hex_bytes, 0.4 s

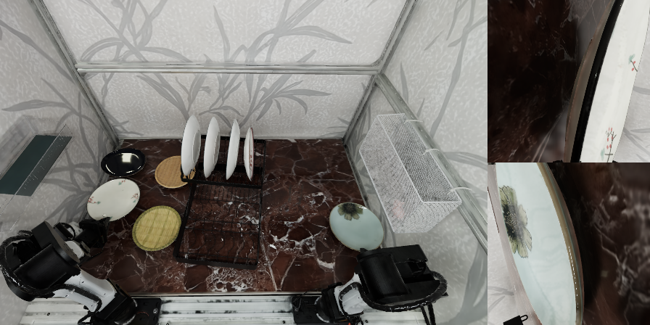R 425 851 279, -4 53 85, -2 85 -53, 29. L -500 842 397, 8 50 86, 1 -87 50, 6. Camera 887, 1 78 63, 100 -1 0

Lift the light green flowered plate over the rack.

7FC7A18D58057F3811B297EE7708387F97F77ECFFF
